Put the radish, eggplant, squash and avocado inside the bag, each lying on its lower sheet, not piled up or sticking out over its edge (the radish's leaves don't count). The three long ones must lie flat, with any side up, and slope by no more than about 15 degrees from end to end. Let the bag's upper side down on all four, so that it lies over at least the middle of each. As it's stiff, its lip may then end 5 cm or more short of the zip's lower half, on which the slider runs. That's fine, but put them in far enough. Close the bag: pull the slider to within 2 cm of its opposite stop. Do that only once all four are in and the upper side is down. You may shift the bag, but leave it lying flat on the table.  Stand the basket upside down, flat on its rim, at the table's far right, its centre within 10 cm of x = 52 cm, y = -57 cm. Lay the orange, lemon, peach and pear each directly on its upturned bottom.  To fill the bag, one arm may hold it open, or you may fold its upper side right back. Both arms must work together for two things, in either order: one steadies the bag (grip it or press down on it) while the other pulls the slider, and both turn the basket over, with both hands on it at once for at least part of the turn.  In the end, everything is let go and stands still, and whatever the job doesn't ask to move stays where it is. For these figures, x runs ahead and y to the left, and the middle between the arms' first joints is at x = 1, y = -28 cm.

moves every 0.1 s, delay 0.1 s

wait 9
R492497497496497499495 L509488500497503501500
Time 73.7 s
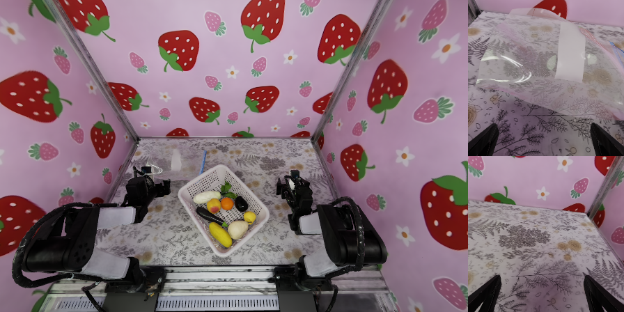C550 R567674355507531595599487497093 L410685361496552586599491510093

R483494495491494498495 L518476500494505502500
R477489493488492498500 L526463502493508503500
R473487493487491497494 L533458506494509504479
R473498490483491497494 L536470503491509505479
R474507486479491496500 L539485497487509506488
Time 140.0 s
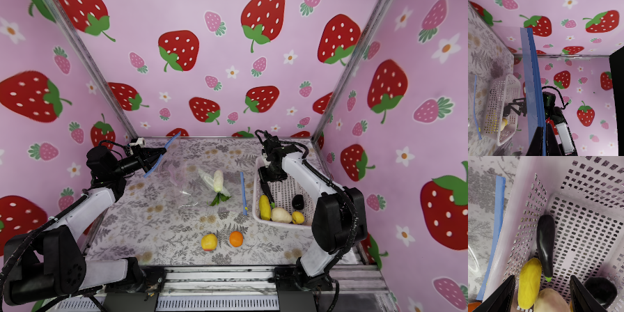C550 R541666350497598520598499521062 L438619357583504556501400505003

R507494500504497502500
R506494500504498502500
R504493500504498503500
R502491501504498503500
R500490502504498503500
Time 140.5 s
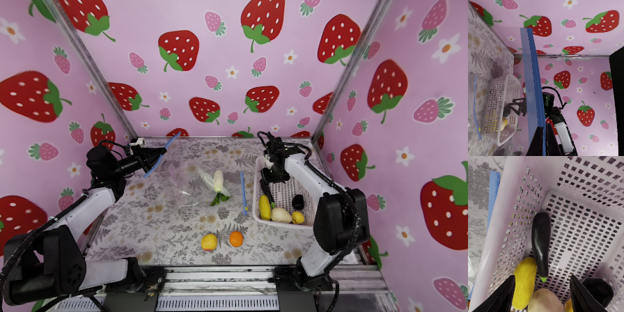C550 R543668350497598520597499523062 L438619357583504556501400505003

R500490502504499503500
R500490502504499502500
R500490502504499502500
R500492501503499502500
R500495500
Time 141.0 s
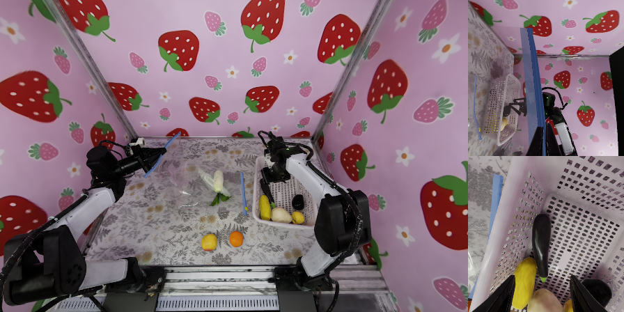C550 R543666350495597522597499524062 L438619357583504556501400505003

hold
hold
hold
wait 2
R499515503
R498530505
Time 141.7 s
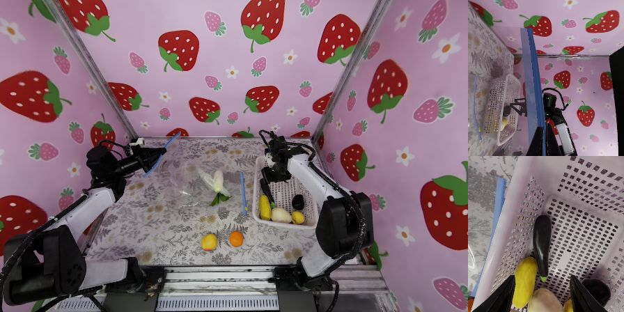C550 R543665350494597523597500525062 L438619357583504556501400505003

R497540506500499500500
R496546510
R495549513
R495541513
R496538513
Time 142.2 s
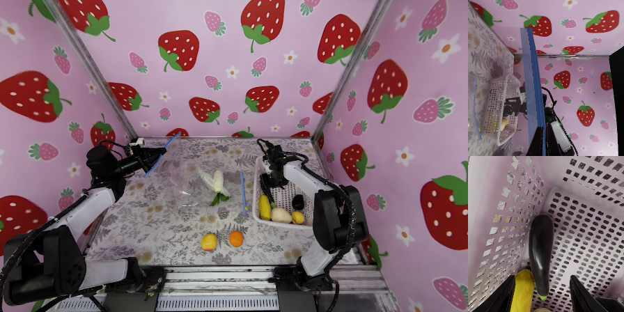C550 R543679350494597522597500525062 L438619357583504556501400505003

R496537513
R496534511
R497531507
R497520506
R497514505
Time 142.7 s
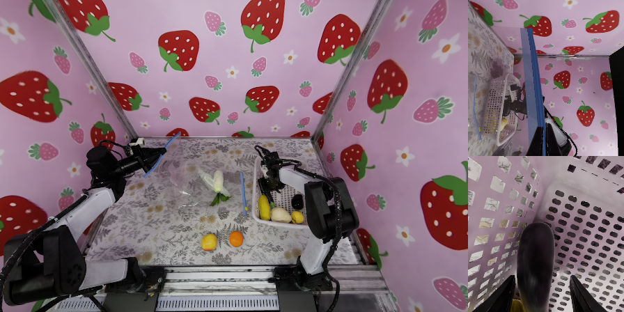C550 R543690353494597524597500525061 L438619357583504556501400506003

R498511503499499500495
R498512500498499499495
R499512499498499499490
R499512498497500499490
R499512498497500499490
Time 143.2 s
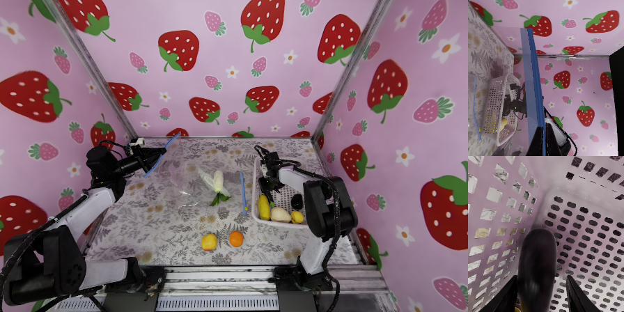C550 R542691355493596526597500526051 L438619357583504556501400506003

R499511497497500499490
R500486495498500499490
R502458494499500499490
R503435493499500499490
R502416495501500500490
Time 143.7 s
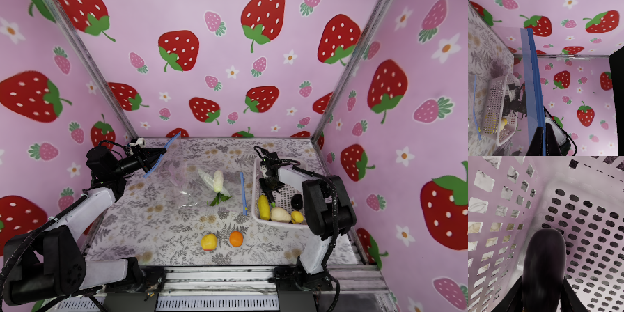C550 R543692353494597522597500526038 L438619357583504556501400506003

R502411495502500500490
R503416490499500499495
R504446485496500499495
R504472483495500498495
R505490482495500498505
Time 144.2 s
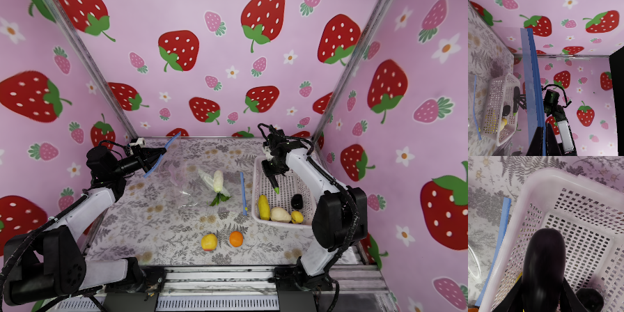C550 R542661357492596527597500526037 L438619357583504556501400506003

R503493487497500499500
R503491492
R502490494
R501490496
R501491498
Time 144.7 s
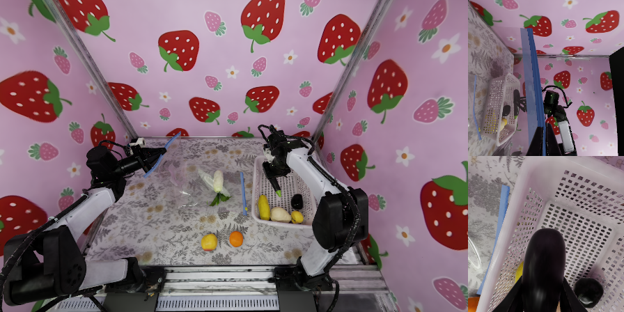C550 R543661353494597522597501526037 L438619357583504556501400506003

R501494500
R500497501
R500499502
R500499502
R500499502
R499499502
R499499502
hold
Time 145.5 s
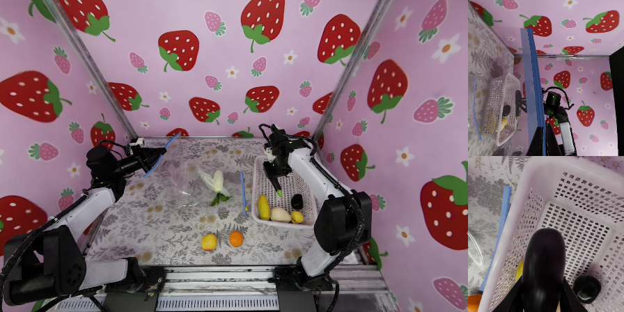C550 R543659352493597523597501526037 L438619357583504556501400506003

hold
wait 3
R485502501499502500500
R470502502500503500500
R457503503499504500500
R465507501498504500500
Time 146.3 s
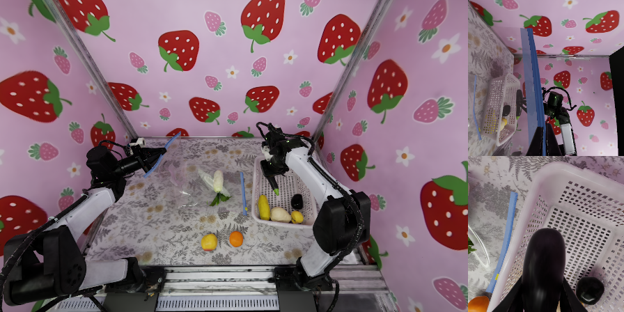C550 R537657353492596526597501526037 L438619357583504556501400506003

R469510502497507499500
R469510501497508499500
R463508504498509499500
R468509501498507499500
R469511500498508498500
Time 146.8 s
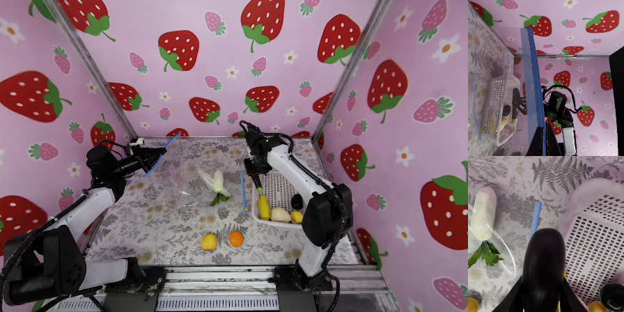C550 R521657354491596526597503523037 L438619357583504556501400506003

R469512501498509498500
R462512503498509498500
R470512501498507498500
R471515500498507498500
R471516500499508499500
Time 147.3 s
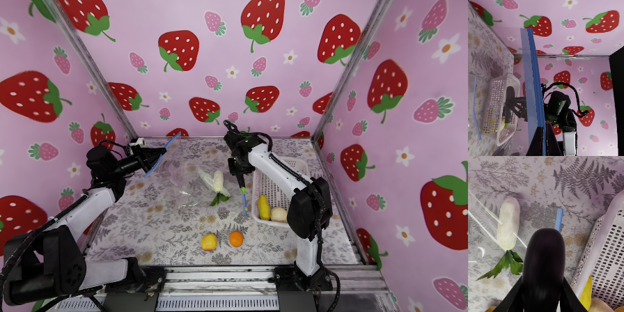C550 R506658355492596527598504517037 L438619357583504556501400506003

R464517503500509499500
R469517501500507499500
R469520501500507499500
R470521503501508500500
R463522505502509501500
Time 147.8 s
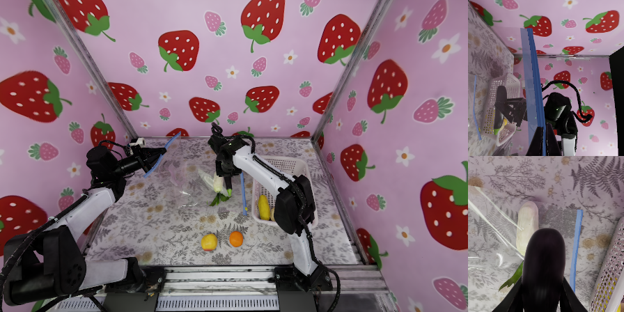C550 R493661355491596528599506511037 L438619357583504556501400506003

R470521503502507500500
R468521504502507501500
R467521506503508501500
R460521509504509502500
R468521505503507500500
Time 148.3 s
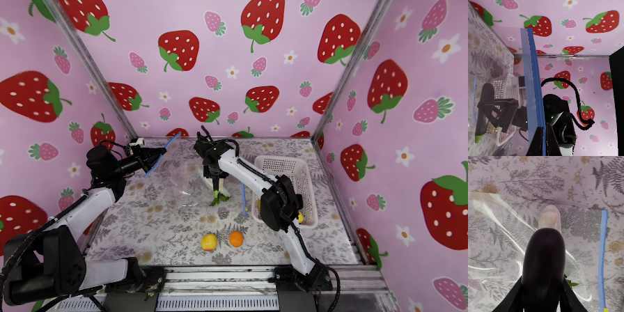C550 R479665356490595531599509505037 L438619357583504556501400506003

R472528503501507499500
R476534503500507498500
R473539505500508498500
R482535501499506496500
R492542497497504494500
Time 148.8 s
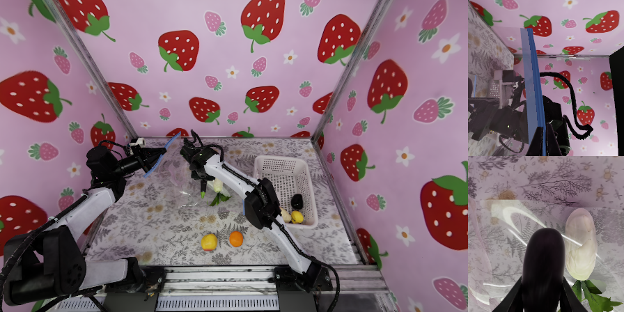C550 R466673358489594533599512499037 L438619357583504556501400506003

R501546496495503492500
R504552499495503491500
R504547500496502491500
R505543499497502492500
R505534499499501495500
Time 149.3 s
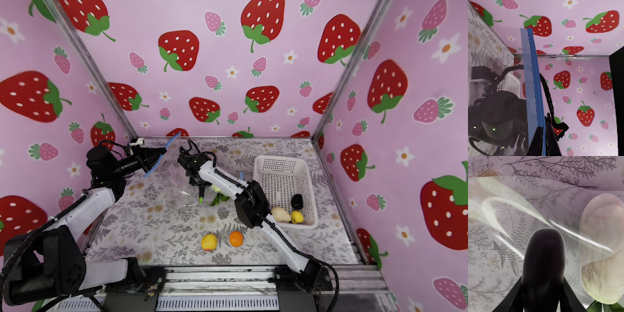C550 R463687358494596528600507497037 L438619357583504556501400506003

R504523500500501497500
R504520500500501497500
R502512502501501498516
R501510502501501498516
R502511501501501498511
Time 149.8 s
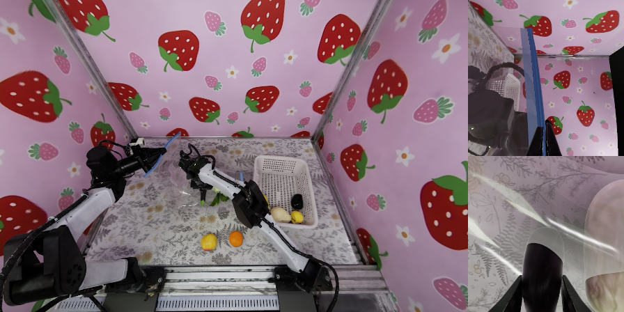C550 R464692357496596527600505497047 L438619357583504556501400506003

R503511501
R503489497502501499500
R504467491503501500500
R511447490505501502500
R516429490508501506500
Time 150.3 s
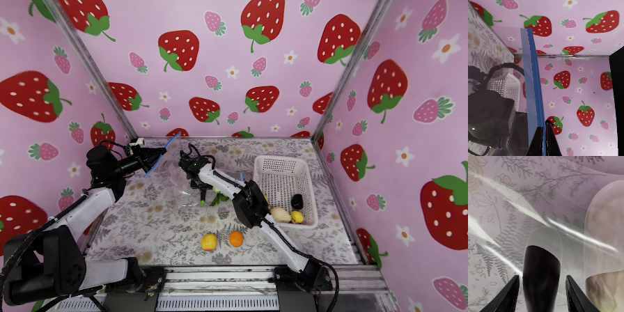C550 R464690356496596527600505497052 L438619357583504556501400506003

R526434491505500505500
R533449494501500504500
R536469494496499501500
R544487492492499498500
R548492488490498497500
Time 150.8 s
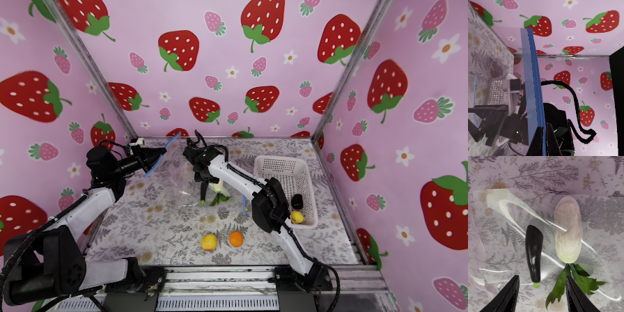C550 R474668353490595530599512497052 L438619357583504556501400506003

R547489484490496498500
R545483483490496499500
R544481483491496500500
R545484482490496500500
R547490480490495499500
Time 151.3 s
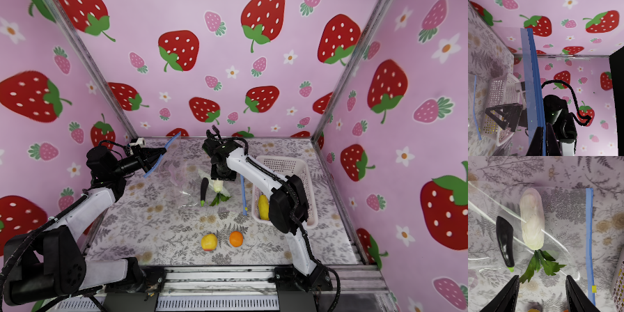C550 R491663350491598520599510496052 L438619357583504556501400506003

R547493479490495499500
R546495478491495500500
R545496478492495500500
R545498478493496501500
R545499479493496501500
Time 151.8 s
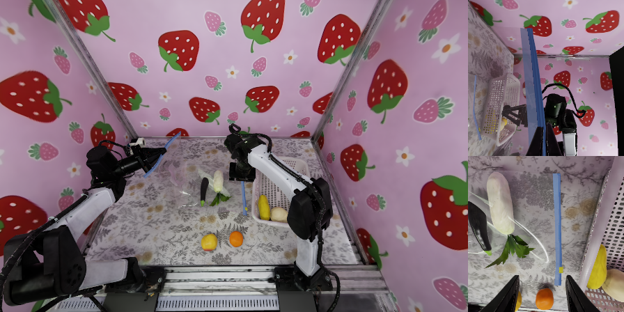C550 R509659345491599510600509497052 L438619357583504556501400506003

R545503479493496502500
R543505480493495502500
R540508479493495502500
R527506483494495502500
R521509484495495502514
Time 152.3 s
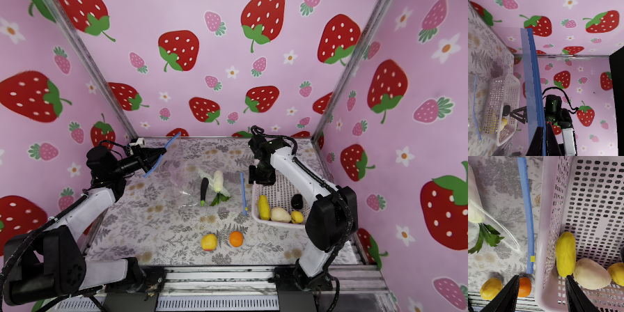C550 R527659339489599505599511497052 L438619357583504556501400506003

R517510486495495502514
R518512486495496502508
R516510489496497502500
R512509490497497502500
R509507491497497502500
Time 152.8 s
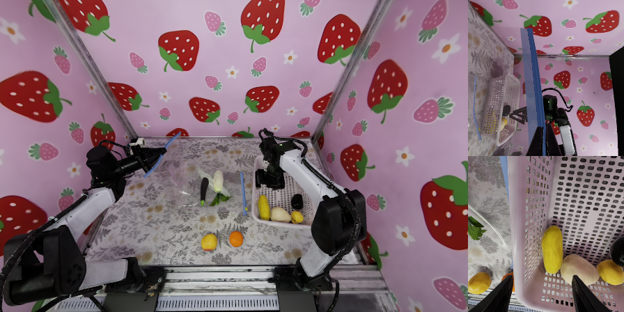C550 R535662336489599500599511499067 L438619357583504556501400506003

R508507491497498502500
R508506492497498502500
R508507491497498502500
R508506491498498502500
R506505491498498502500
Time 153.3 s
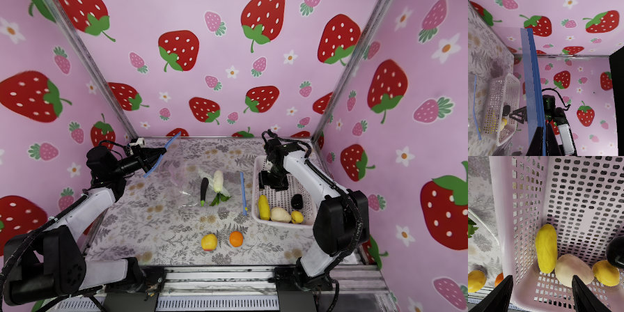C550 R538664336488599498599512501067 L438619357583504556501400506003

R503504492
R501503493
R500504493
R500504493
R500503493
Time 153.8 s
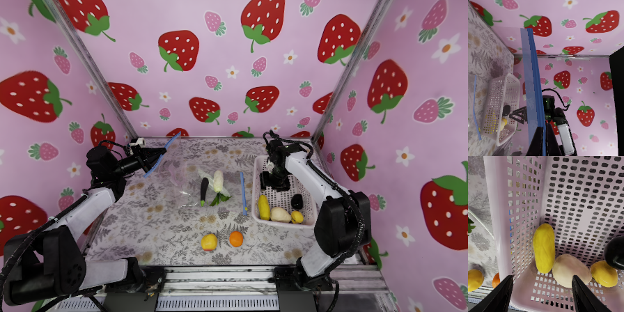C550 R539664335487599498599513502067 L438619357583504556501400506003

R501502494
R500501496
R500501497
hold
hold
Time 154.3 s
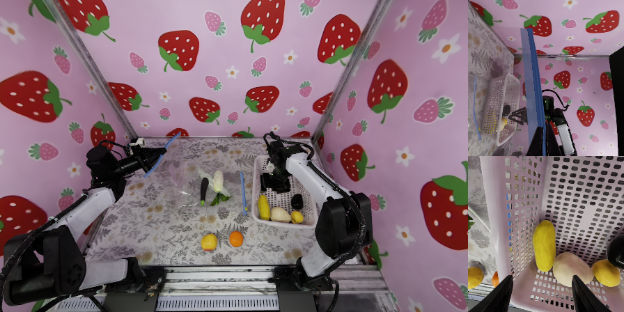C550 R539665334486599497599514502067 L438619357583504556501400506003

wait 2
R499515500493501501500
R498530500487501503500
R498535501485501503500
R497544501485500503500
R495544501488500504500
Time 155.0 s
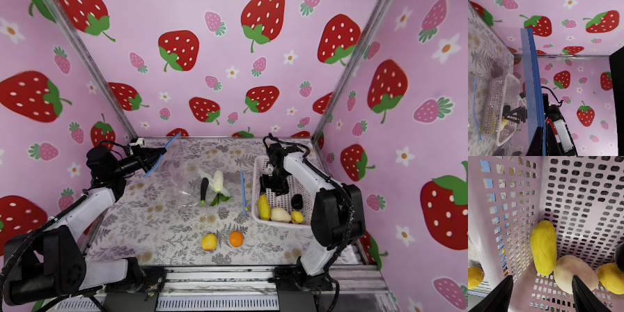C550 R539672334484598487599516499067 L438619357583504556501400506003

R495535501491499503500
R495538499494500502500
R495540498496500501500
R495538497
R495534500
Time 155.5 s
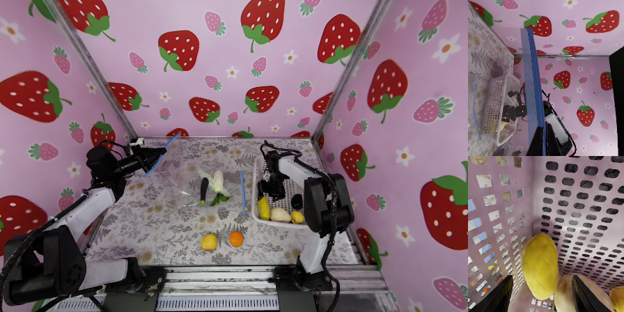C550 R538685333481596479598519498067 L438619357583504556501400506003

R496524502499500501495
R496516502499500501495
R497515501499500500490
R499515500498500499490
R500514500498500498490
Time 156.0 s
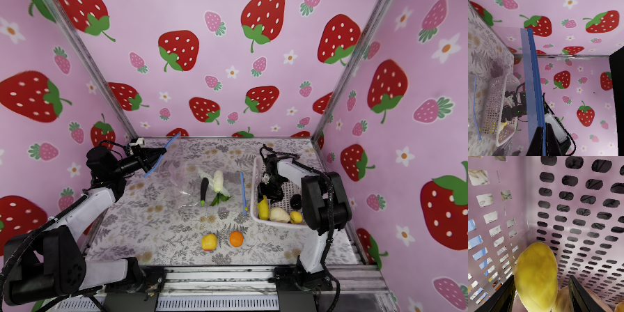C550 R537688333478595479598522498057 L438619357583504556501400506003

R502514500498500497490
R505492501498500496490
R508468503498500496490
R508444504499500496490
R506427501499500498490
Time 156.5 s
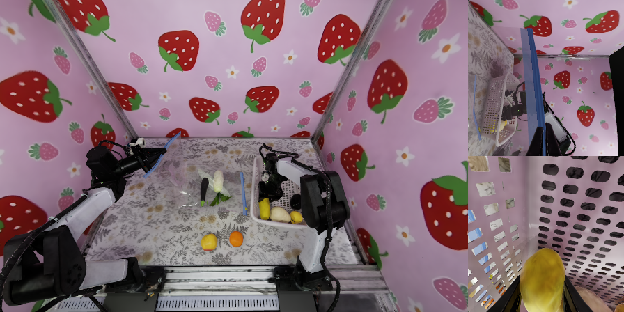C550 R537686335480596480598520498043 L438619357583504556501400506003

R505420493497500500490
R505415485496500500495
R505434483496500500495
R505456480496500500495
R505475479495500500505
